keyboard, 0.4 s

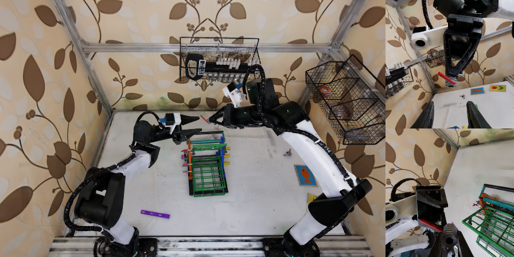R 71 512 460, -79 52 33, 61 70 37, 16. L 12 539 460, 97 -20 11, 17 32 -93, 39. Camera 898, 0 77 63, 100 0 0

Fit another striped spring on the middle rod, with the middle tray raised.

R> x16 L> d19 r4 s2
